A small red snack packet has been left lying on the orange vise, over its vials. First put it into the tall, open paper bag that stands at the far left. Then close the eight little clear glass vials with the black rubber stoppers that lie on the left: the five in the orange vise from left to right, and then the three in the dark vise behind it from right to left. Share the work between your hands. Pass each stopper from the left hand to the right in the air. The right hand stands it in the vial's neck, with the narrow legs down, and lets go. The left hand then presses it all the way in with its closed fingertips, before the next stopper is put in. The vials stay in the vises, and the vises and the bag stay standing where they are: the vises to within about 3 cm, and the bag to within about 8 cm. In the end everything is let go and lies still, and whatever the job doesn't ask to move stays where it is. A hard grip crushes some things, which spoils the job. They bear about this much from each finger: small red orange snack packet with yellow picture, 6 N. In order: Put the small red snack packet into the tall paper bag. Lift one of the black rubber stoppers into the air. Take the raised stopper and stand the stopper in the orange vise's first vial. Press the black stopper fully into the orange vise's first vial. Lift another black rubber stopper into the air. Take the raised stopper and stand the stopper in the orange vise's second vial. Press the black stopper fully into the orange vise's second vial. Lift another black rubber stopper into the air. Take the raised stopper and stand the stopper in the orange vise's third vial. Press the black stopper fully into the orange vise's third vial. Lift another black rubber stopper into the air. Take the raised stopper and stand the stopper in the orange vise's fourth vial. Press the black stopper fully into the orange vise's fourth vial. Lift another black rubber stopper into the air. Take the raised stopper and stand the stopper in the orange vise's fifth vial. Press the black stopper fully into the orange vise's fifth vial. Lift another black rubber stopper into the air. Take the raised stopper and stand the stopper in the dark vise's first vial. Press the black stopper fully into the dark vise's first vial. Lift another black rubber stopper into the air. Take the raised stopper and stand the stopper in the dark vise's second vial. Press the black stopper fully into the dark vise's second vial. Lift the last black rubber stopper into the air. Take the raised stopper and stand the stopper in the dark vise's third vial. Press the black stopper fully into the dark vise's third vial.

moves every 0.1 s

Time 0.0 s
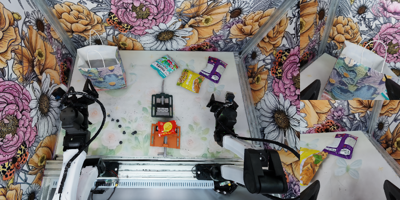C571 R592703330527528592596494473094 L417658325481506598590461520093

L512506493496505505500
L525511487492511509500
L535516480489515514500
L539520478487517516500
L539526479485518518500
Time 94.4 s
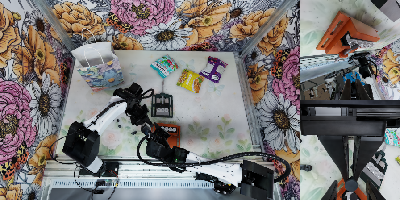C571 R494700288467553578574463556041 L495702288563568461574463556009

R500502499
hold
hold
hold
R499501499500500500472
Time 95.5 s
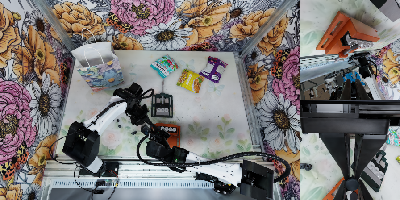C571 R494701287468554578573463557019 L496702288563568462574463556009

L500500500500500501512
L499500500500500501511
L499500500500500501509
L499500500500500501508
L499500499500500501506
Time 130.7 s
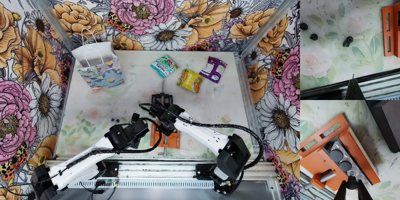C571 R516715285504600496561501579017 L471704271504599516595501470000

R497502505503500502500 L503499502
R497502504503500502500
R497502504
R498502503
R499502502
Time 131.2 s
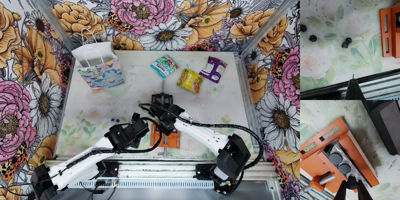C571 R515715286503600497561500579017 L471704272504599516595501470000

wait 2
R499498501
R500497500
R500497500
R500497500
R500498500
R500498500
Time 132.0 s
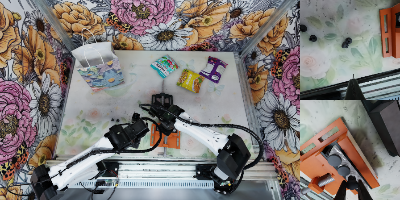C571 R515716286502600498561500579017 L471704272504599516595501470000

R500498500
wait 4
R501499499
R502499498
R502499498
R501500499
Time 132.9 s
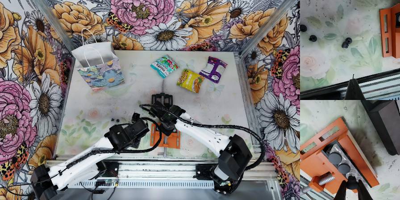C571 R515715286502600499561500579017 L471704272504599516595501470000

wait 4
R501502499
R501502499499500499500
R500503499
R500503500
R500505500498500498500
R500506500
R500507500498500498500
R500508500497500497500
R500508500498500497500
R500508500498500497500
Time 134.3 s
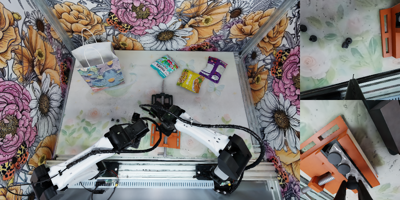C571 R516716286503600498561500579017 L471704272504599516595501470000

R499506501
R499506501
R499506501
R499505500
R500503499
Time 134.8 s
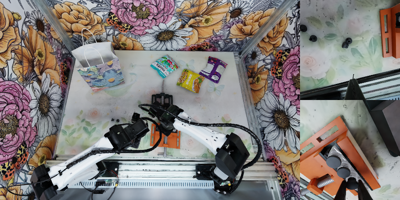C571 R515717286504600497561500579017 L471704272504599516595501470000

hold
hold
hold
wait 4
R500501500499500500515
R500501500499500500515
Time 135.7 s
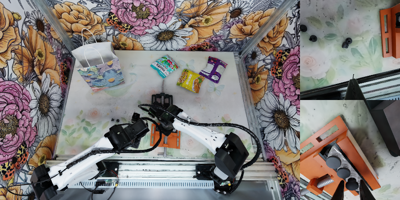C571 R515718286505600496561500580027 L471704272504599516595501470000

R500501500499500501509
R499497501
R500496501
R500496501
R500488501503500504500
R499480501505500506500
R508470498508500510511
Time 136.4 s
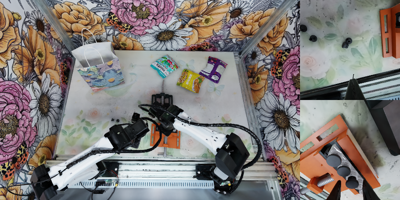C571 R516716286503600498561500580034 L471704272504599516595501470000

R518464495510500513511
R522468494509500512506
R527477494509500512500 L512501504499500500500
R531489493508499512500 L524503507498500501500
R537496490508499512500 L534504511496500501500
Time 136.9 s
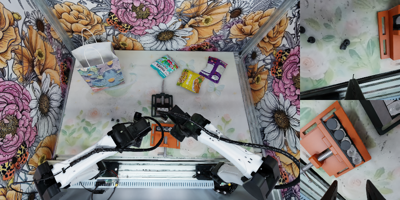C571 R528706280490599508562500579042 L475704273503599515595501470000

R525495495507498510500 L528504508497500501500
R521493497509498511500 L528504507497500500500
R523494496509497512500 L530503506496500500500
R533495491509498513500 L537504508495500500500
R524493495508498511500 L529505505495500500500
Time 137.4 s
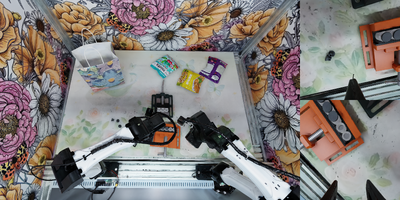C571 R543703276478596518564500577042 L487705278503599514595501470000

R522493494509496511500 L527506503494500500500
R525496492508495510500 L529506503494500500500
R533497488508496511500 L535506505493500501500
R524495491507495509500 L527508502493500502500
R508498492504493506500 L527508501492500503500
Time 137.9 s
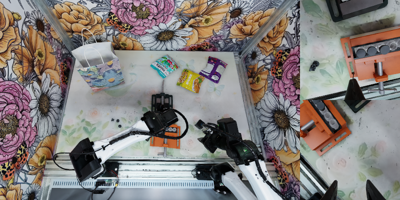C571 R556700274468590530566499575042 L500706282504599511595499470000

R496501494501491504500 L527508501492500503500
R494503496500493503500 L530508502492500503500
R496503498500496502500 L520509498493500503500
R496503499500497502500 L513513496493500504500
R497503500 L509515495493500504500
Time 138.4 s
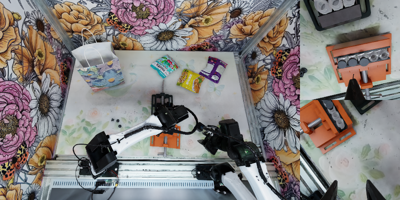C571 R554701272465589527561500579042 L511707285504600508595499470000

R497501501 L510516497493500503500
R498500502 L509517497493500503500
R499500503 L507514496494500503500
R500500503 L506513496494500503500
R500499502 L506512496494500503500
